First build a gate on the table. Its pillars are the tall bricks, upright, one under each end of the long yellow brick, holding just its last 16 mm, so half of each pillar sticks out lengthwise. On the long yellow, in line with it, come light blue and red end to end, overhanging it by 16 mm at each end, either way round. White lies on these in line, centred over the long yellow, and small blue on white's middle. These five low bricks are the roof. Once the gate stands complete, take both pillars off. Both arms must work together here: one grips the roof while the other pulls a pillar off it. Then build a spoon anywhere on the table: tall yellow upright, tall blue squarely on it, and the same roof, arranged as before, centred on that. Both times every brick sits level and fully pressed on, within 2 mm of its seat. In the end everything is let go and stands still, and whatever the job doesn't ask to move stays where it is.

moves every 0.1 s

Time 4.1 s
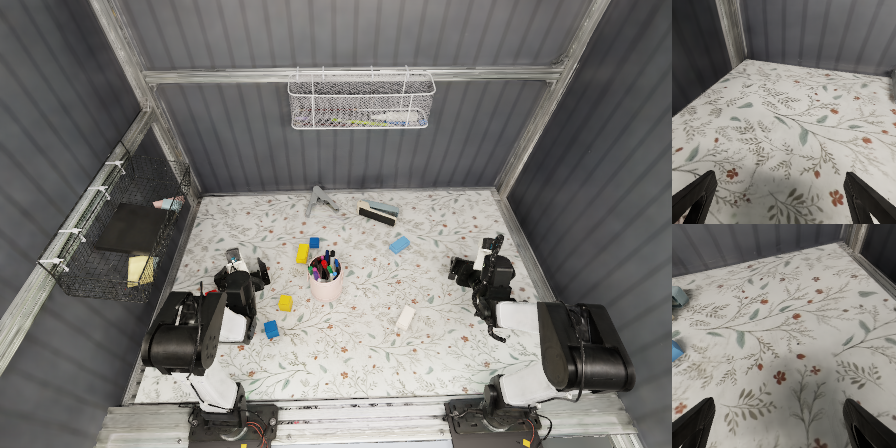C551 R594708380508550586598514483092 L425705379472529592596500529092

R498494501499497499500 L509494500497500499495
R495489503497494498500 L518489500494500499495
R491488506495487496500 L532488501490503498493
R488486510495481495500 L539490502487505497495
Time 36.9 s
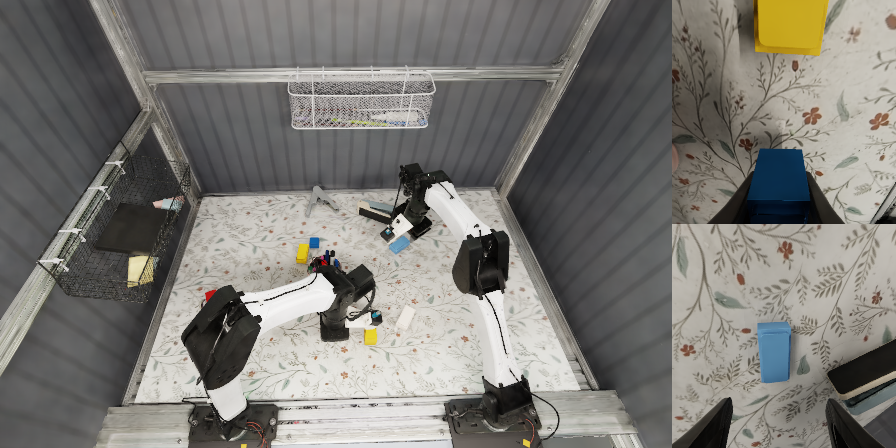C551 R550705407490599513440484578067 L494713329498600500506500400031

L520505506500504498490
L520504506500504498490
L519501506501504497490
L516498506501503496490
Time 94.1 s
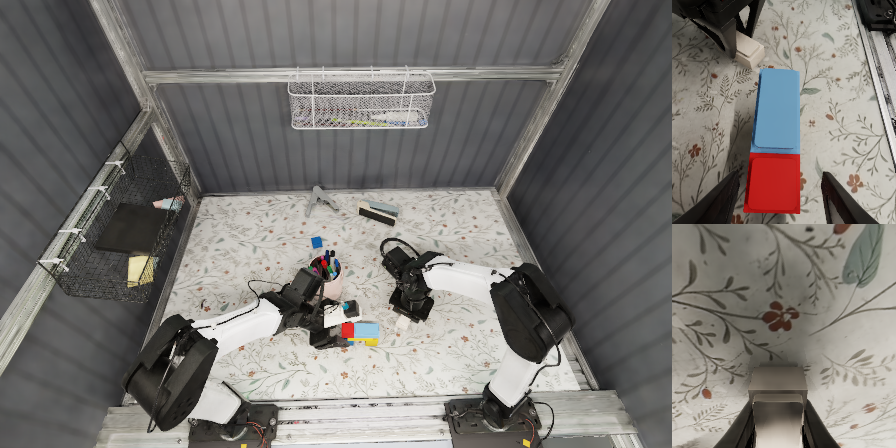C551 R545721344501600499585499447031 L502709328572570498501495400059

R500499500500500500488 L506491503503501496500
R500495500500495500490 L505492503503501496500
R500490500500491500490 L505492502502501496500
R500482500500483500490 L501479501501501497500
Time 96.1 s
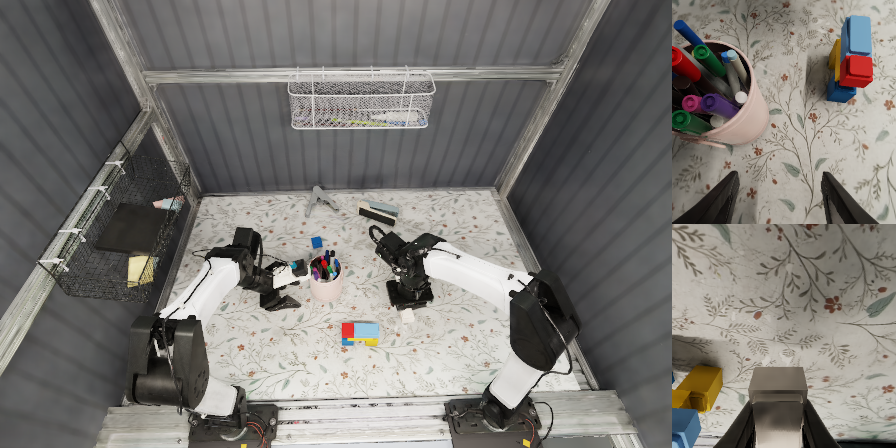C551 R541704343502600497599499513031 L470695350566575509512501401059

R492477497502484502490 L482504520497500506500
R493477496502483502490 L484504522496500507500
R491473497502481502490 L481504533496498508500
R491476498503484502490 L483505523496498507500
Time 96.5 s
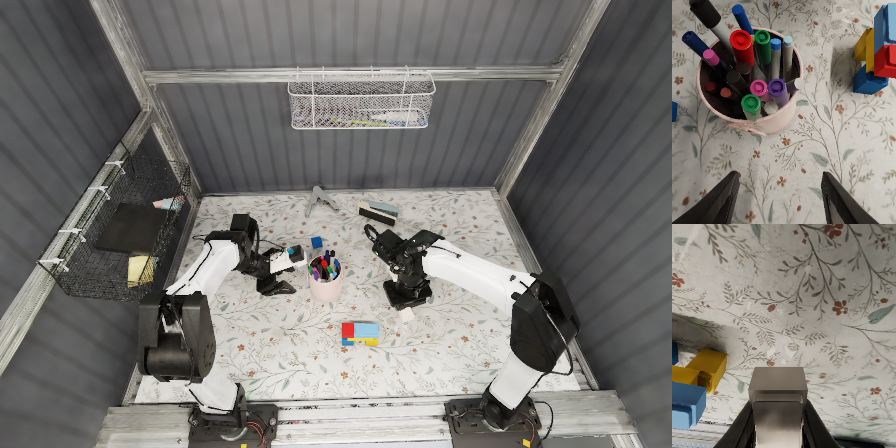C551 R539700342502600497596499527031 L466695360563577510514502401059

R491478497502484502490 L486506523495498507500
R491480496502483502490 L489508525494498508500
R489478496502480502490 L489508536495497509500
R491481497502484502490 L490509524495498507500
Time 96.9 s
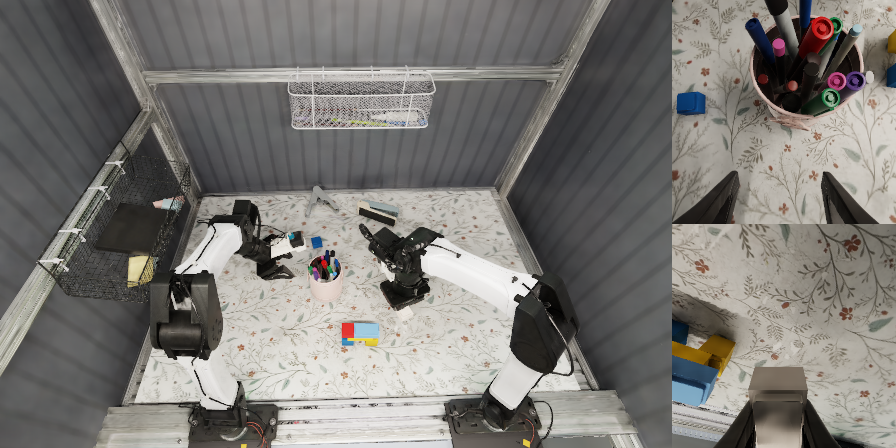C551 R537696341501600498591500540031 L464696372558580512515503401059

R490484496501484502490 L493510522494497508500
R488487495501483501490 L496511524493496509500
R485487494501480501490 L498513535493496510500
R487489496501484501490 L499513522493497508500
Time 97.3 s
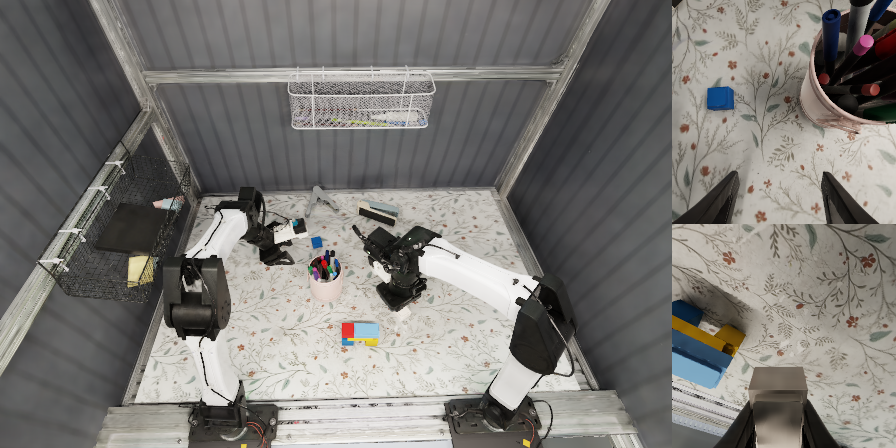C551 R534694339501600499585500553031 L463697383553584513518504402059

R487492496501484501490 L503515519492496508500
R486494495500484500490 L507517519491496509500
R482494493501481501490 L511518530492495511500
R485494495501485501490 L508517519493496509500
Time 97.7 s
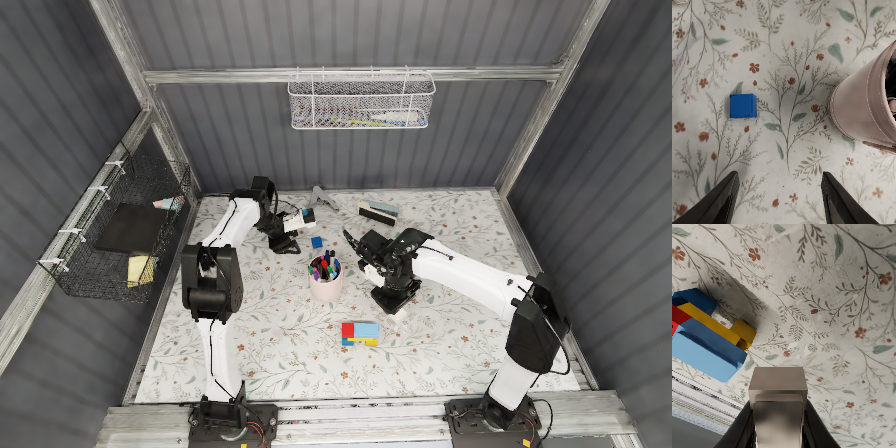C551 R530694338501600498576500565031 L467700394548587513520504402059

R486494496501484501490 L508519515492496510500
R484494497501483501490 L510520515491495510500
R481494495501481501490 L517521524492495511500
R478495492501477501490 L519525521496495512500
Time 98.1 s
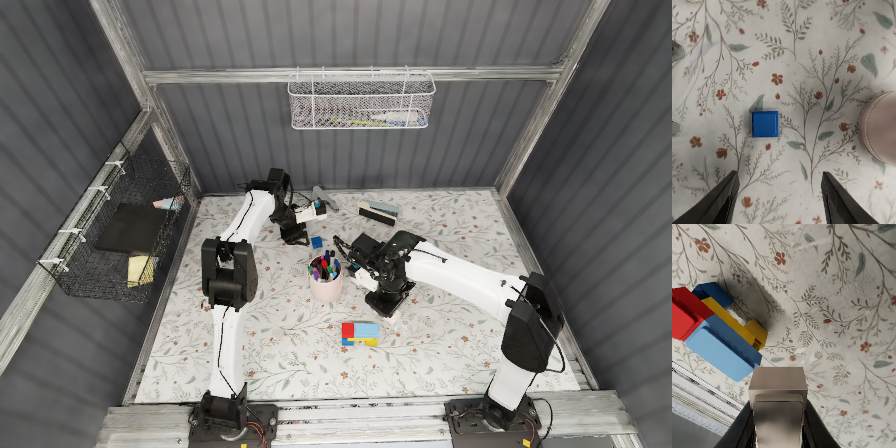C551 R526694336501600498566500575031 L473703403542590514523505403059

R476494491501474501490 L516526514499494513500
R474494491501472501490 L508521507500495512500
R474494491501471501490 L503515510502495510500
R476497491500470501490 L497513508501496508500
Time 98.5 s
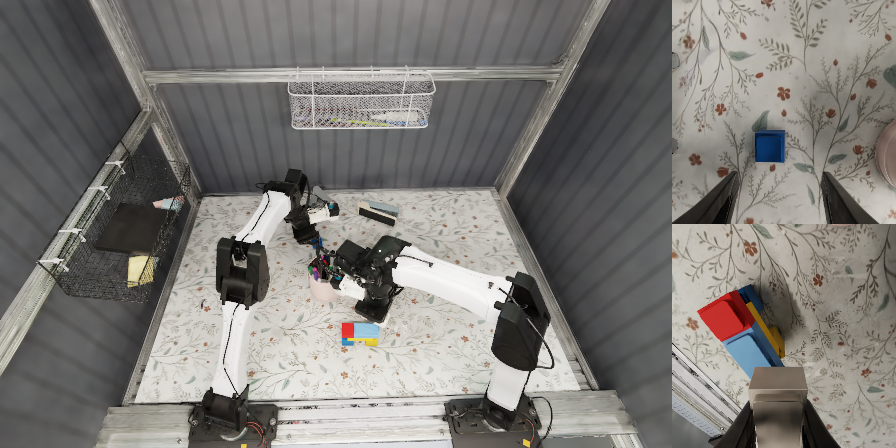C551 R519694333501600499545501589031 L478707406534593516525508403059

R478499491500471501490 L495512506500497506500
R484499494500478500490 L495511502499498505500
R487501495501480501490 L496510501498498504500
R488501497501482501490 L496510500498499504500
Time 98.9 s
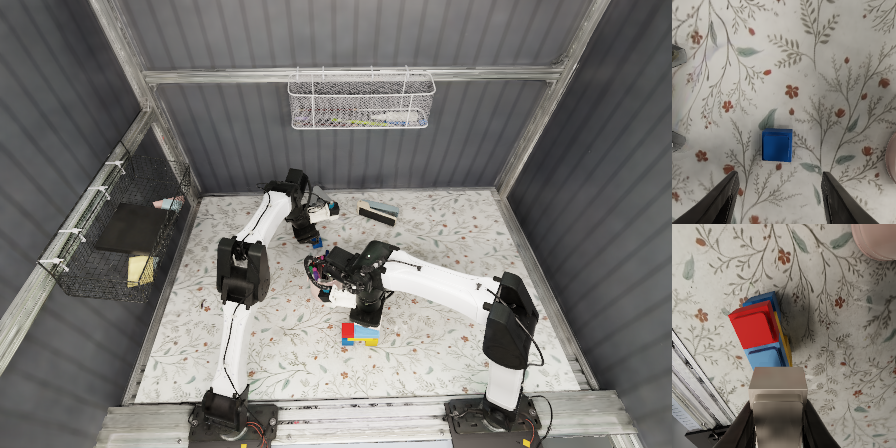C551 R515695331502600498526501597031 L478707407532593518527510404059

R488502497501482501490 L497510499498499503500
R488503498501485501490 L497509498497499503500
R488504498501486502490 L499506498
R489503499501487502490 L499504498
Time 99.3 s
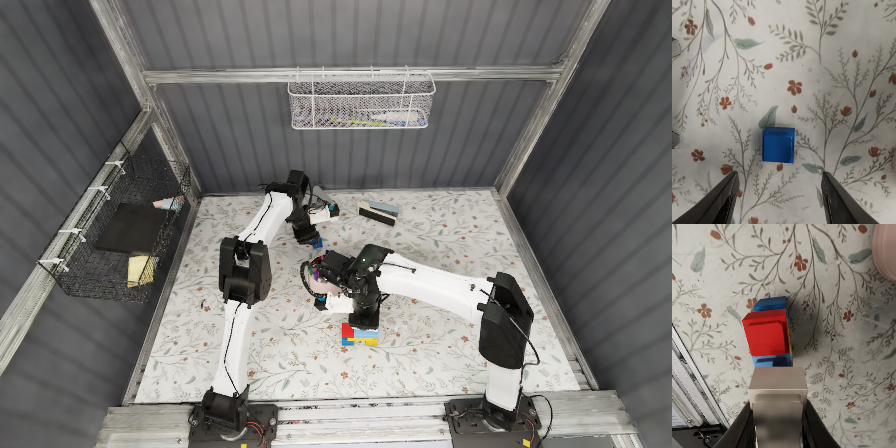C551 R513697330502600498514502599031 L477710407529594517527509404059

R490504499501487502490 L500501497
R491504498501489501490 L500499498
R493504498501491501490 L500498499
R495502498501493501490
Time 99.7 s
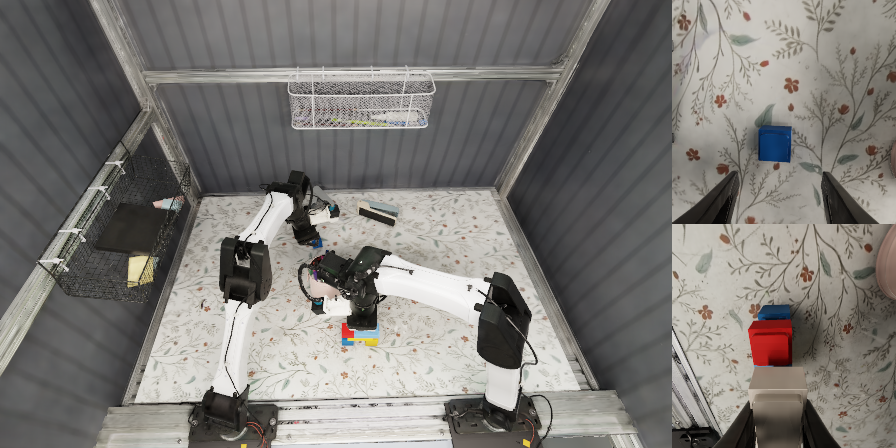C551 R511698330501600499506501600031 L477710407528595516527508404059

R496502498501495501490
R496500499501496501490
R496499499501496500490
R497499499500497500490
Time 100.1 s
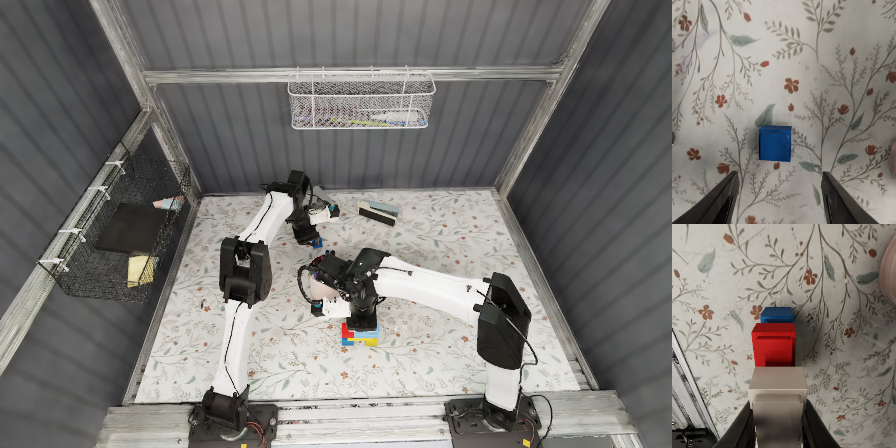C551 R511699330501600499503501600031 L477710407528595516527508404059

R498499499
R498499501
R499498501
R499498501
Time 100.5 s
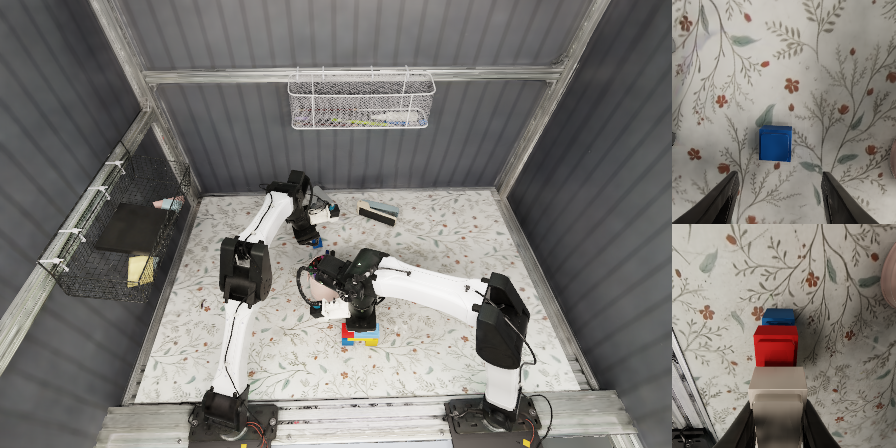C551 R510699330501600499502501600031 L477710407528594516527508404059

R500498500
hold
hold
hold
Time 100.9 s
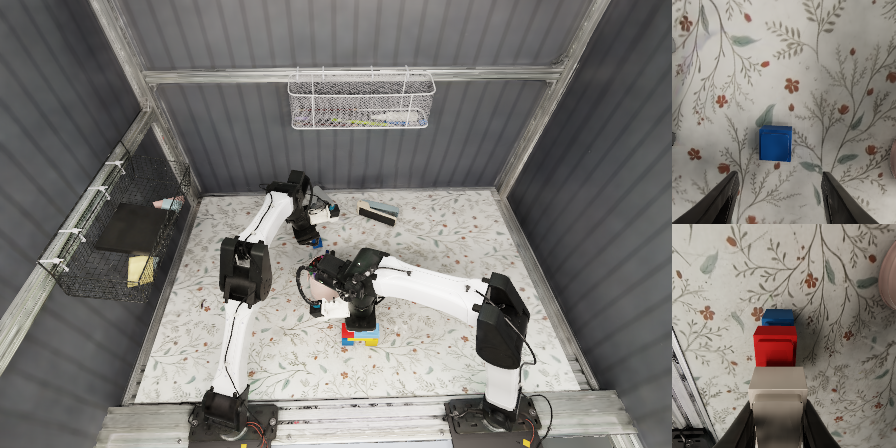C551 R510698330501600499502501600031 L477710407528594516527508404059

hold
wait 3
R500505499 L501505502499501496500
R500509497500502500490 L502509504498502493500
R500509497 L503516507496502488500
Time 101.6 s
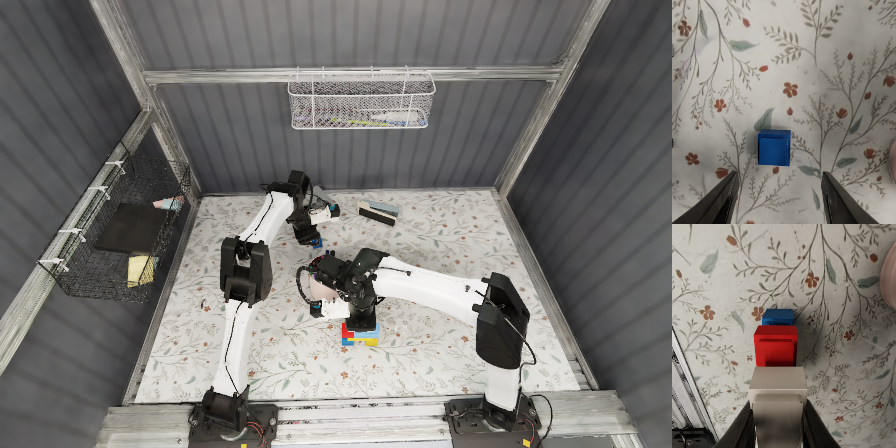C551 R510699330501600499502501600031 L478710407531594515527506404059

R500509497 L504522509495503484500
R500506498 L500518508496503487500
R500505499 L500515506498502490500
R501505498 L503510504500502493500
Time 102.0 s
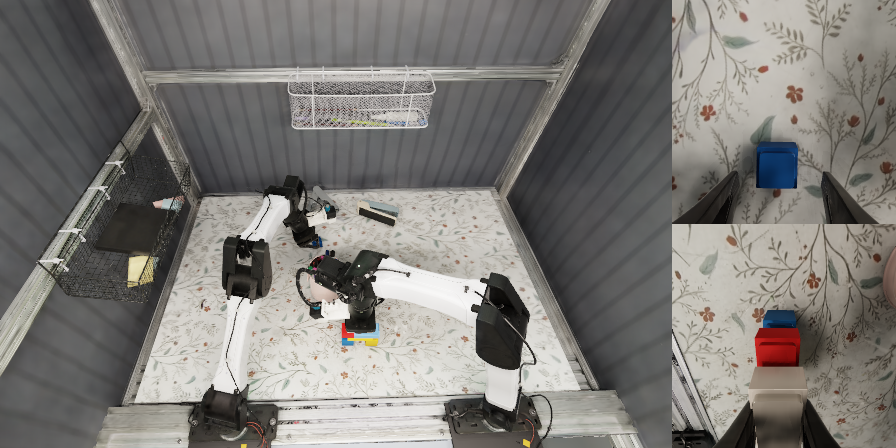C551 R510699329501600499502501600031 L478717409540591510527499404059

R501505498 L505509504501502495500
R501504499 L504512502500502496500
L502516501499502497500
L502517499499502497495
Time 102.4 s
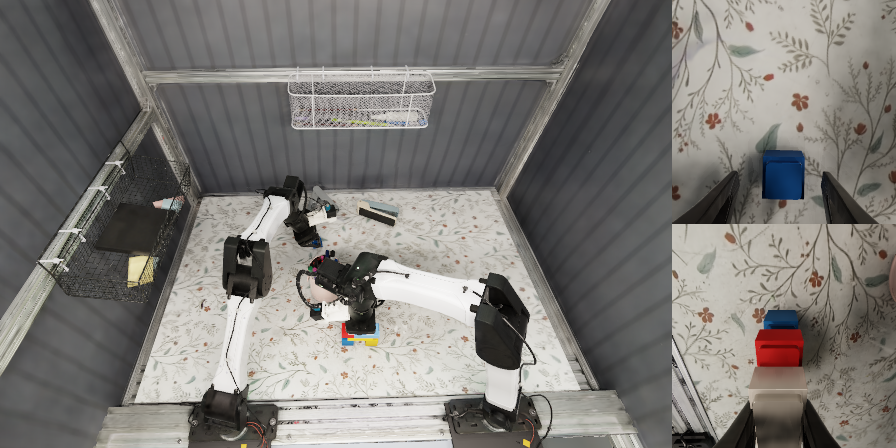C551 R510701329501600499503501600031 L479718411543589512527500404059

L501517499499502498495
L501517498
L501513499
L501512498
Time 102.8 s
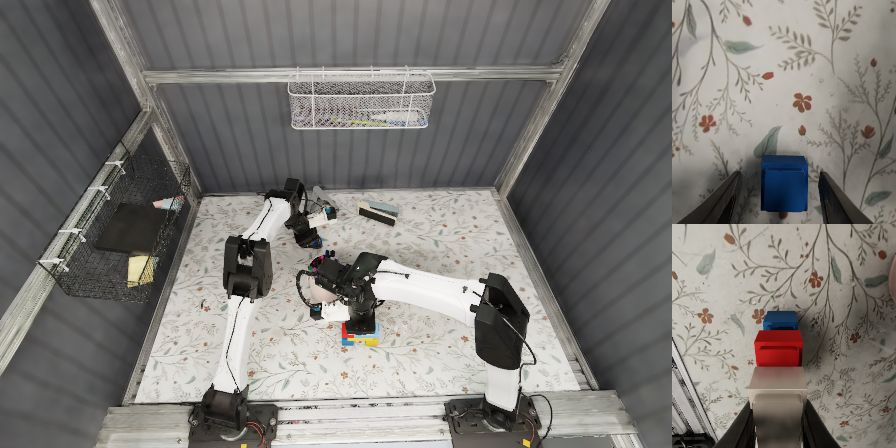C551 R510701329501600499503501600031 L479720411543589512527500404055

L501510498
L501509497
L500509497
L500509497
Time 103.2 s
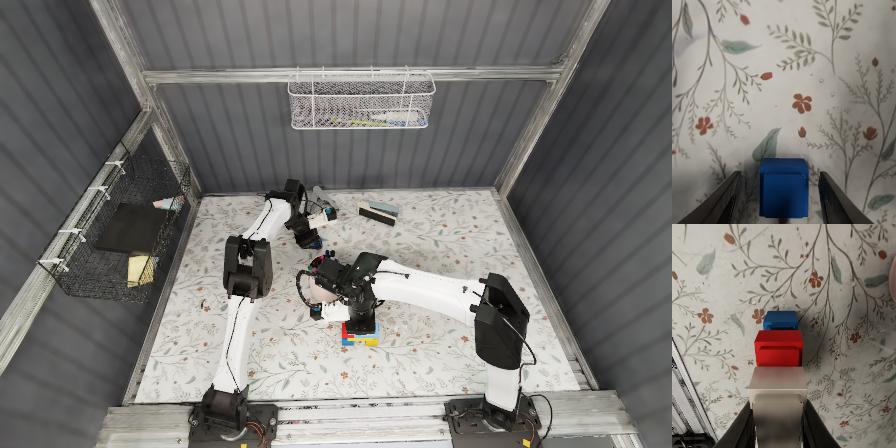C551 R510701329501600499503501600031 L480721411544589511526500403055

L500506498
L499503499
hold
hold
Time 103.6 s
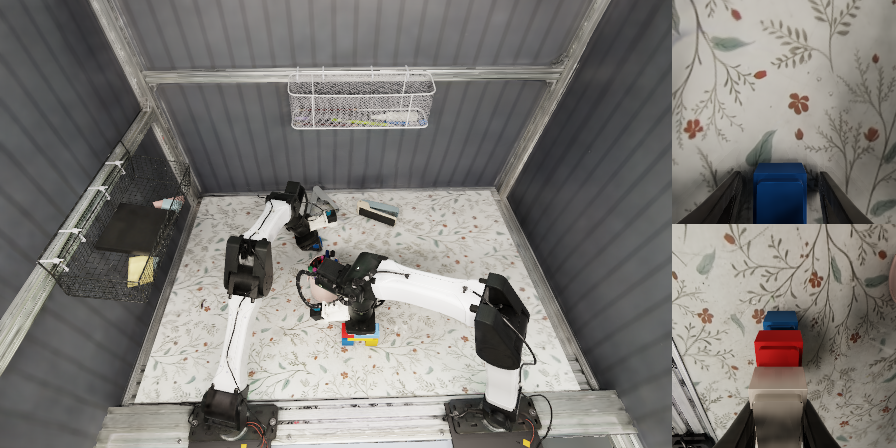C551 R510701329501600499503501600031 L480723410545589510525498403055

hold
hold
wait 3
R501502499 L500499499500500500463
R501505499499500499490 L500499499500500500463
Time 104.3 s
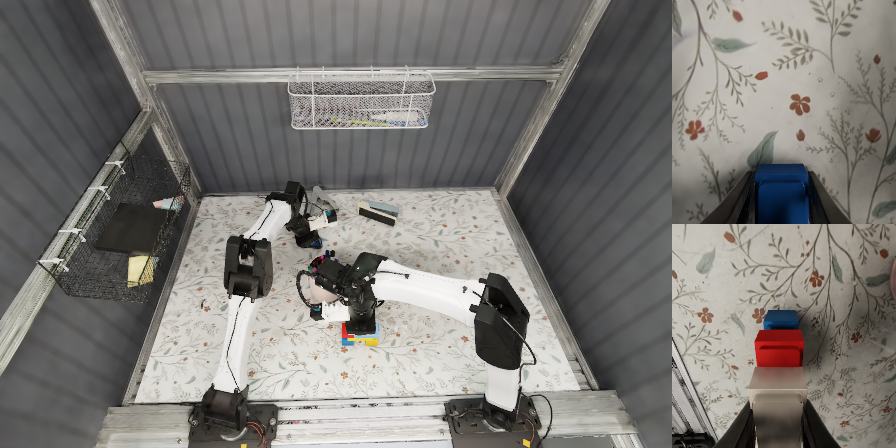C551 R511701329501600499503501600031 L480723411545589511525499403034

R500505500 L500499498499499500481
R500506500499499498490 L499498498499499500487
R500507500 L499498498499499500488
R501509500 L499498498499500500488
R501510499498500497490 L499498498
R502512499498500497490 L499498499
R503513498498500496490 L500498499
R504514498498500496490 L500498499
R505515497497500495490 L500498499
R506516497497499495490 L500498499
R507517496497500494490
R508519496497500494490
R508520495496500493490
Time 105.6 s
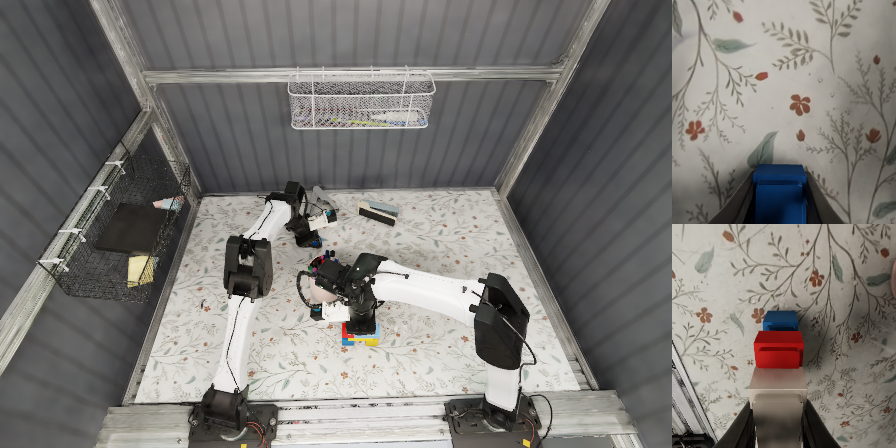C551 R511702329501600499503501600031 L480723411546588511525499403031

R510522494496499493490
R510522494495499492490
R511524493495500491490
R512526493494500490490 L499499502
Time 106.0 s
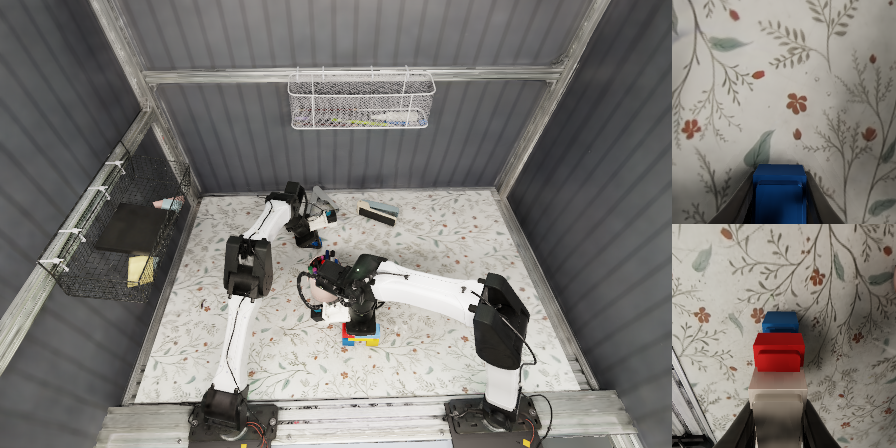C551 R511702329502600499503501600031 L480723410546589509525498403031

R514529492494500489490 L500499503
R515531491493499489490 L500499503
R516534490493499488490 L500499503
R500500500500500500490 L500500500500500500490
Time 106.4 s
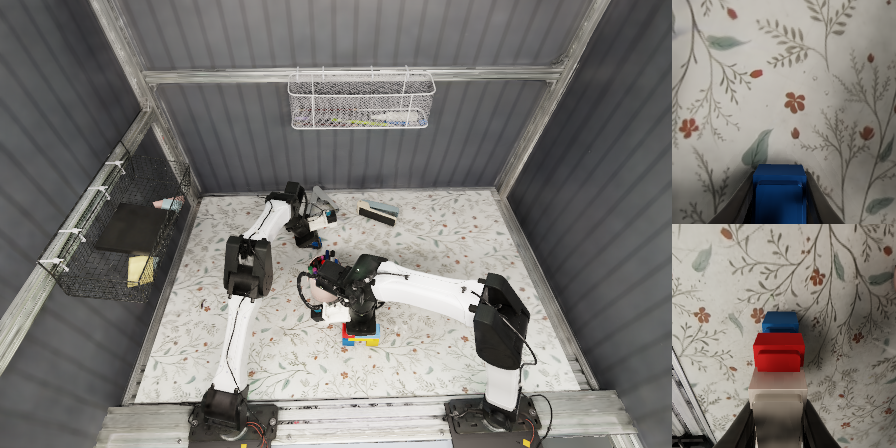C551 R511702329502600499503501600031 L480723409545589509525497403031

hold
hold
hold
R500501500500500500530 L496486499
R500501500500500499530 L493472498
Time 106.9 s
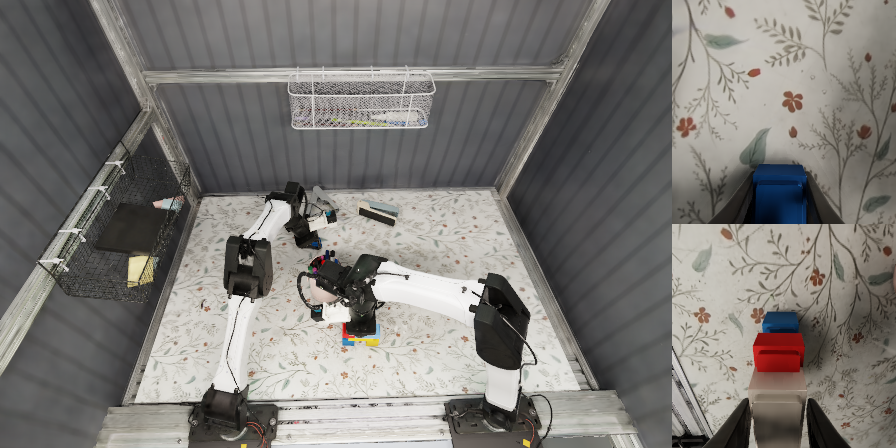C551 R511702329502600499503501600049 L480722408545589507525495403031

R500501499500500499520 L487464489502501499490
L482461482504502497490
L478461476505502496490
R499491499 L479463476507503494490
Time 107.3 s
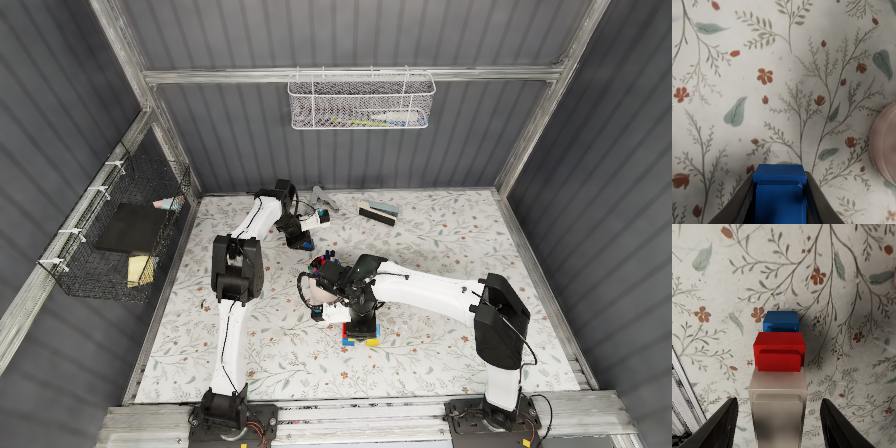C551 R511702329502600499503501600059 L474713401545589505525493403031

R499481500 L482470474508504492490
R498472500 L483475472507505492490
R498478500 L491482484507505493490
R505484498500500503508 L492481485508505493490
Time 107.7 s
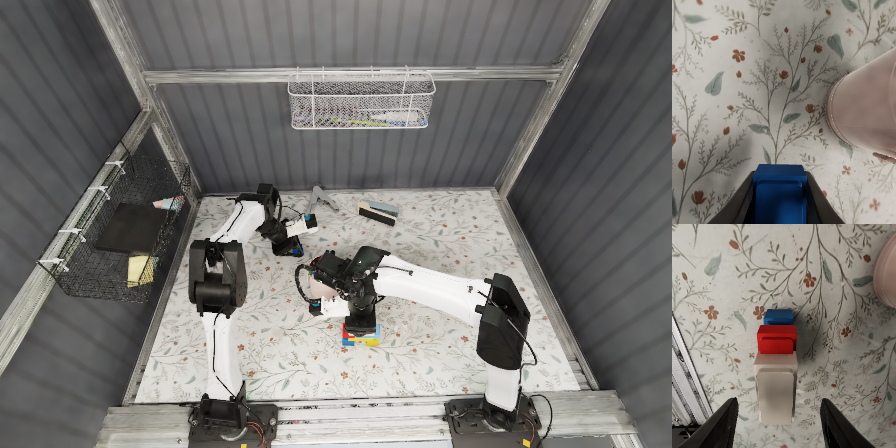C551 R510696329501600499503501600061 L467707391549587506522494403031

R510489497500500507508 L493481479507505492490
R512486498500500511500 L489480468506505492490
R506484500501500512500 L492480480506504493490
R502488503502500516500 L495479479506505493490
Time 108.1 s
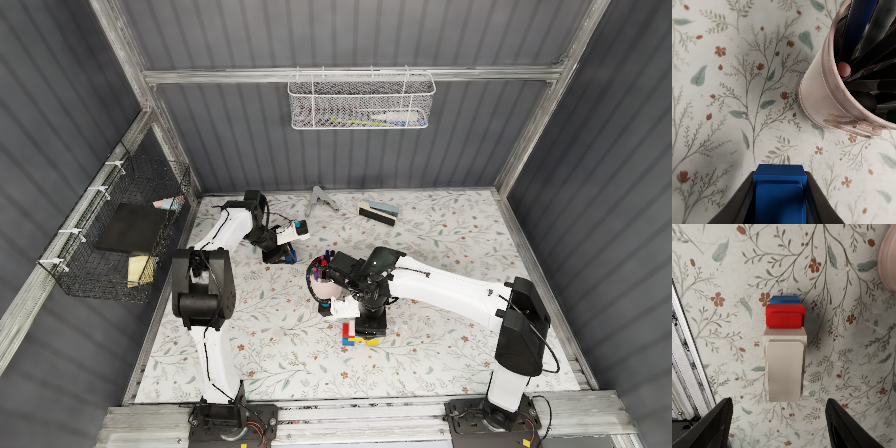C551 R515694328496600499504501600067 L463702382553584507520496402031

R503497502501499518500 L498482473505505493490
R506501501501498520500 L496483461504506493490
R499496504502498517500 L497484473504504494490
R495494506503498520505 L501483474505505494490
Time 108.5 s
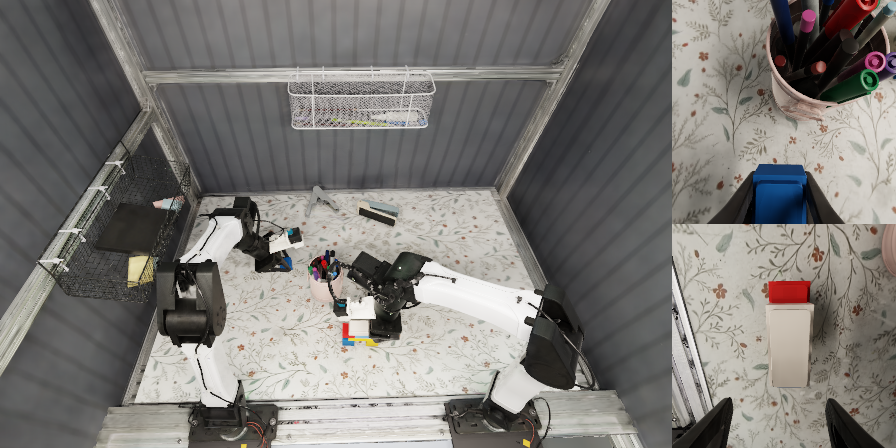C551 R520695327486599499505502600068 L461698373557582507516498401031

R495496506502498521505 L505486469503505494490
R502500503502498523500 L506487458502505494490
R498495505502498519500 L505487471502504495490
R494493505503497520500 L510487472503504495490
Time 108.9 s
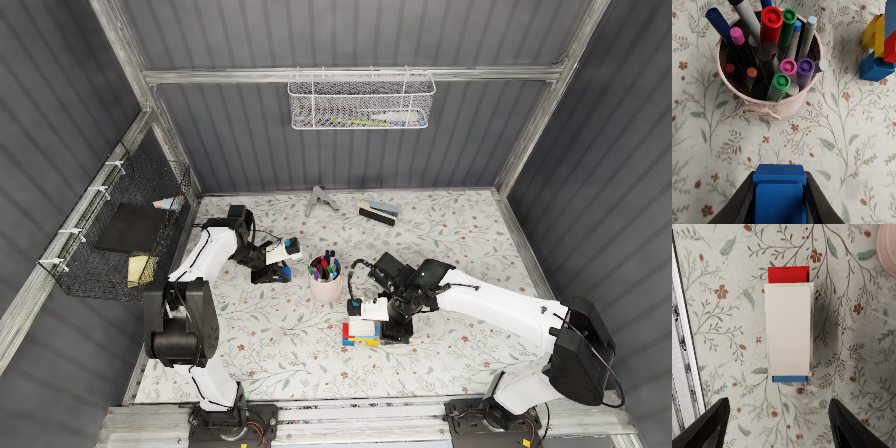C551 R524698327472596499505503600072 L462694362559580506513498401031

R494494505503497522500 L514491469502504496490
R501498503503498523500 L518493459501505496490
R498494504503498519500 L516492472502504497490
R494492505504497520505 L522492475501504498490
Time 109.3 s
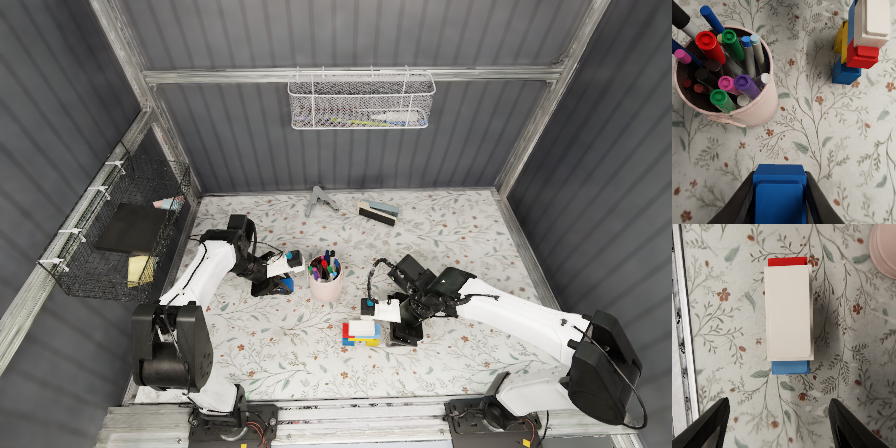C551 R528699326459591499506504600073 L465692352560580505509500400031

R495493506504496522505 L526495474500503499490
R502497504504497523500 L532497467499503500490
R503495504505497524500 L535496471500502502490
R500492504506496526500 L536497478501501504490
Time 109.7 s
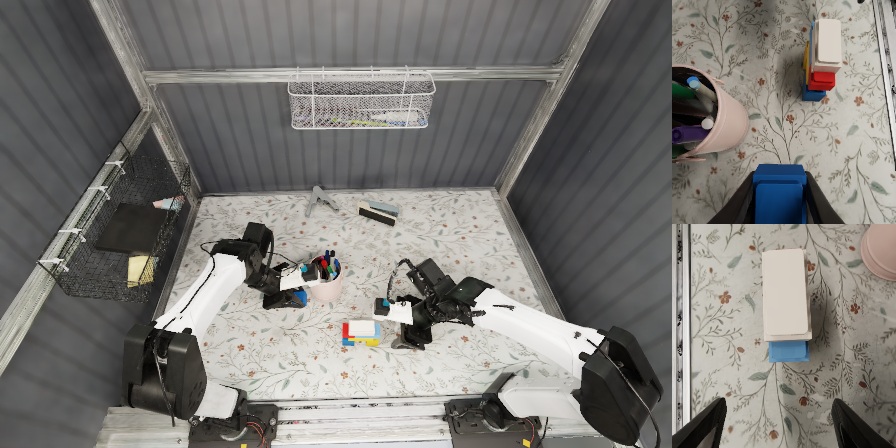C551 R532702326445584500508505600076 L476689341560580499501498400031

R499491504506495526500 L537500483500500505490
R495489504505495521500 L524503492500498504490
R496489503506495521500 L525503496501497505490
R498490503506495522500 L530502498502497505490
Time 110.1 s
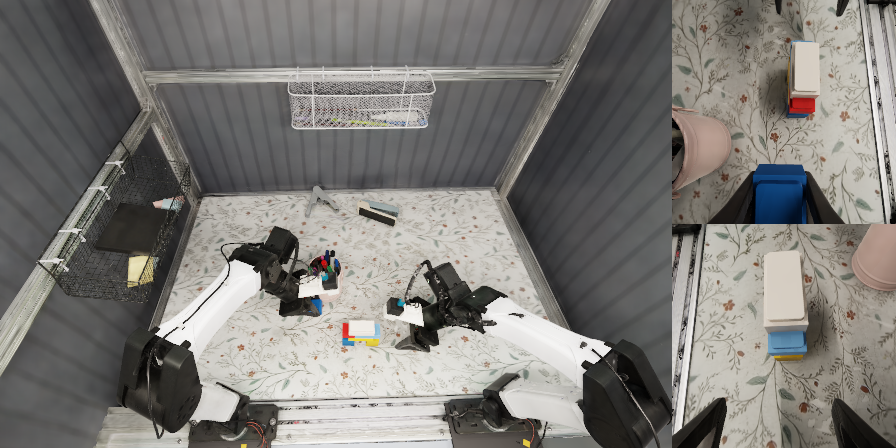C551 R534704326433574500507506600076 L486689335556583496499496400031

R504493502506496524500 L540500496503499506490
R500490503506496519500 L530499502503498504490
R499488502507495520506 L531499509503496504490
R500488503508495521506 L534500509503496505490
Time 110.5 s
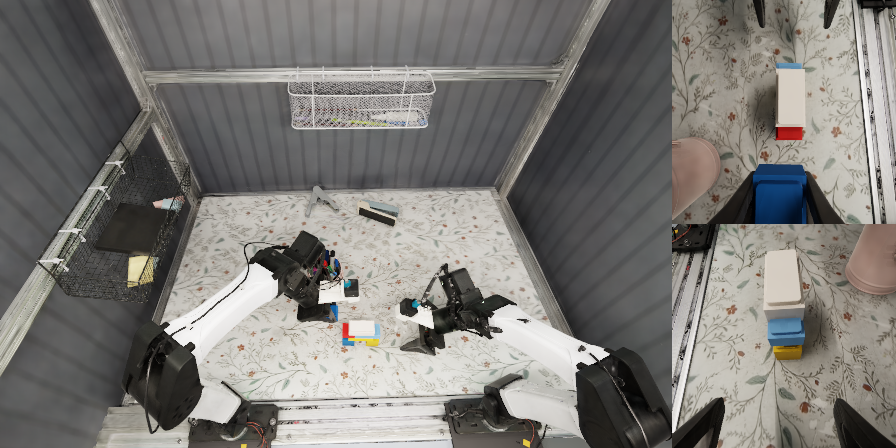C551 R537705326423564501507507600080 L495689332551586495497496400031

R505491502507496522500 L541500507504498505490
R503491501507496519500 L534499506504498503490
R501490501507495519500 L526504507504496502490
R502492500506495518500 L520507506503496502490
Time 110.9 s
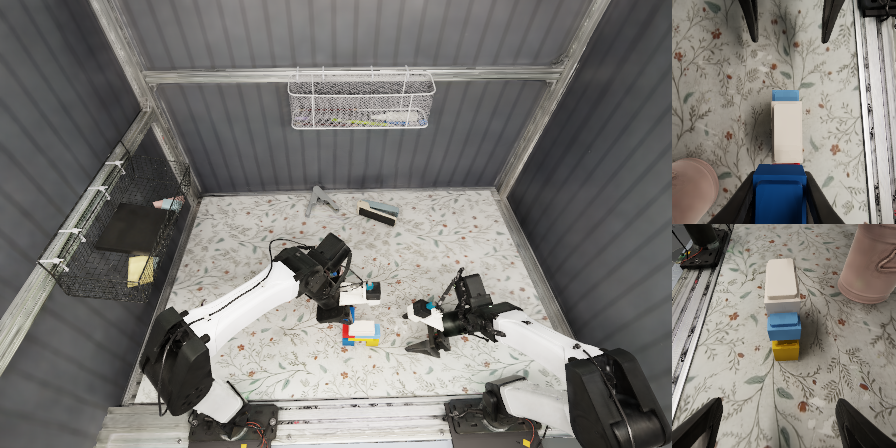C551 R540706327415552502506506600082 L504690331547588495496496400031

R504493500506496518500 L521509504503498501490
R503493499506496517500 L520508505504498500490
R501492499506496515500 L518506507504498499490
R501492500506497514500 L515506507504498499490
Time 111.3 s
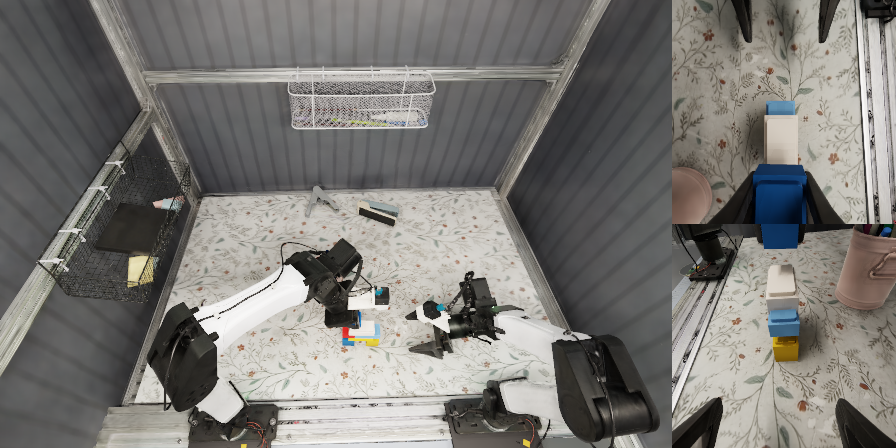C551 R542707327409542502505506600082 L508692329545589495496496400031

R502492500506497513500 L512508506504498499490
R504493499505498513500 L510509504504499499490
R504493499505498512500 L509510503503499499490
R503493498504498511500 L507510503
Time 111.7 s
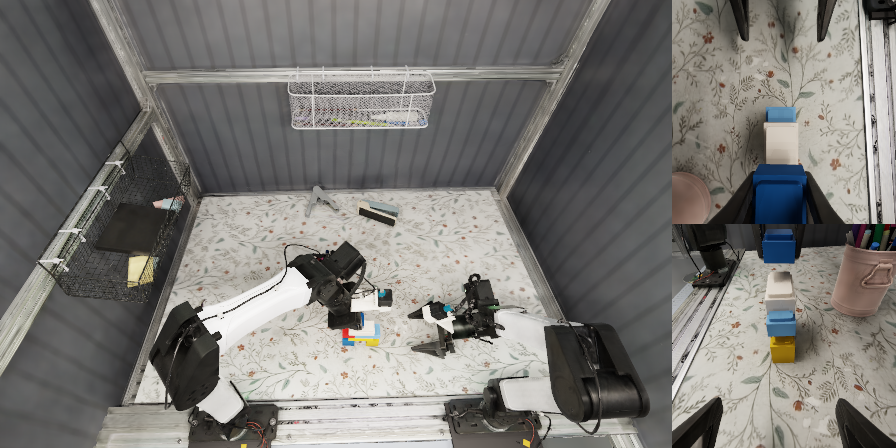C551 R544707328406535503504504600082 L510693329545589496497497400031

R501493497504498510500 L506508504
R500493497503498509500 L506507504
R500493498502499507500 L505507504
R500493498501499506500 L505506504
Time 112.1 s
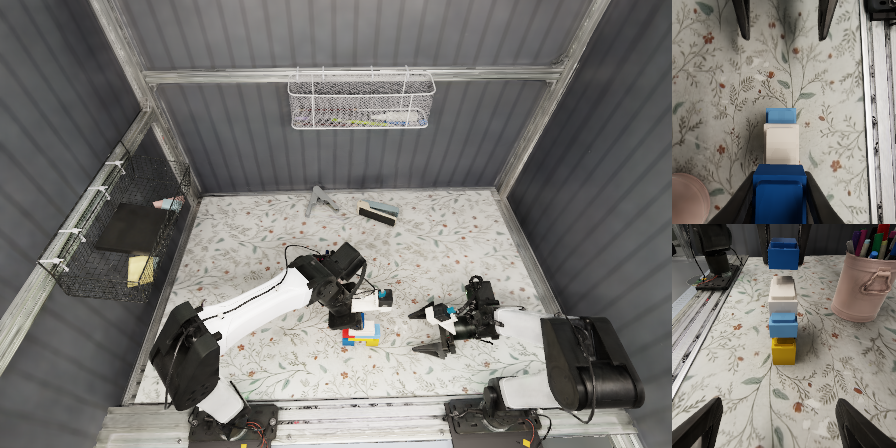C551 R544707327405532502503502600082 L510693329545589496497497400031

R499493498501499506500 L505506504
R499494499501499505500 L504506503
R499495500501500504500 L503504503
R500496500 L502502502
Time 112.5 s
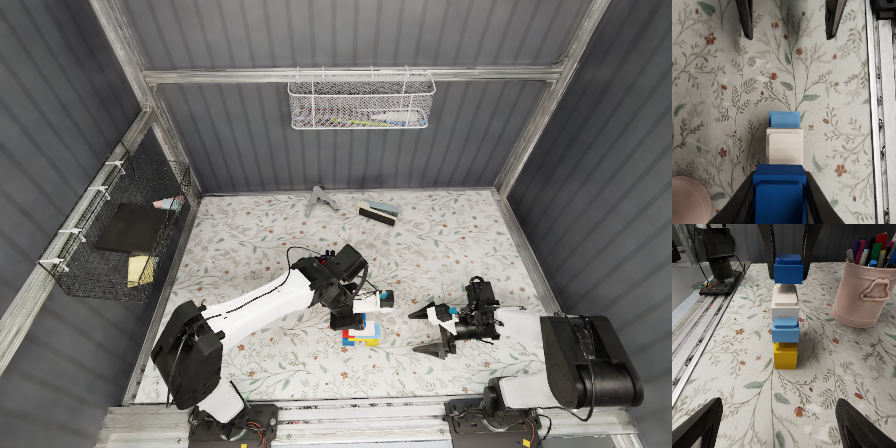C551 R544706327404528502502502600082 L511695330545589498498499400031

R500498500
hold
hold
hold
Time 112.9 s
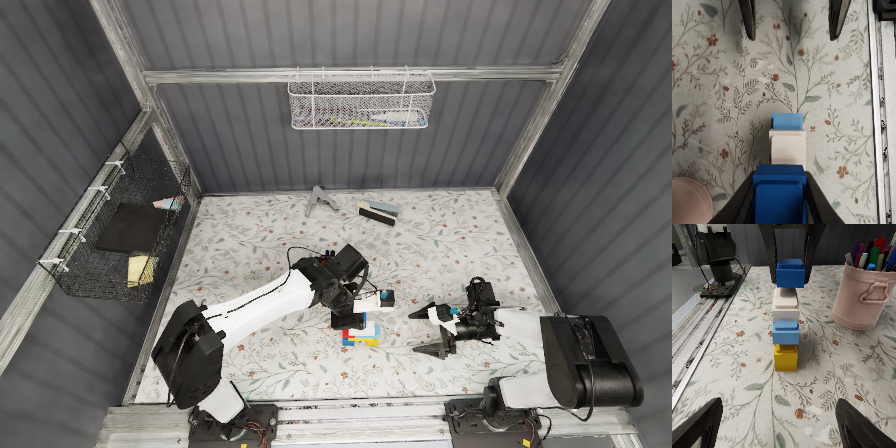C551 R544705327404527502502501600082 L511695330546589498498499400031

hold
hold
hold
hold
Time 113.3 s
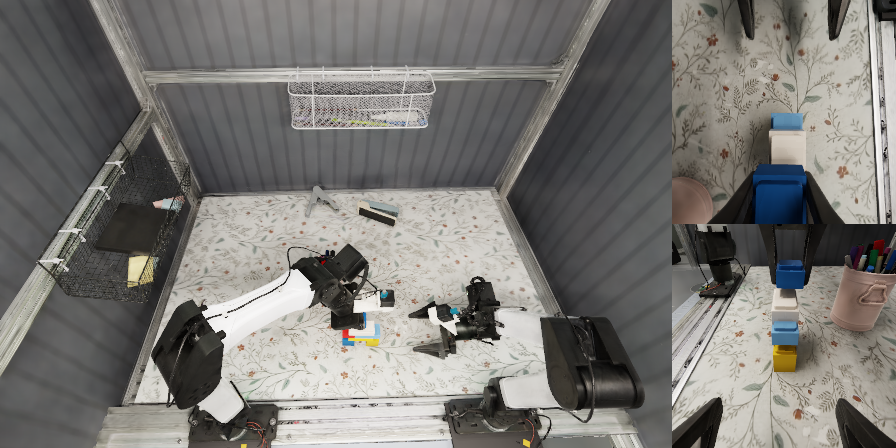C551 R544705327404527502502500600082 L511695330546589498498499400031

hold
hold
L500499499500500504490
L501499499501500508490
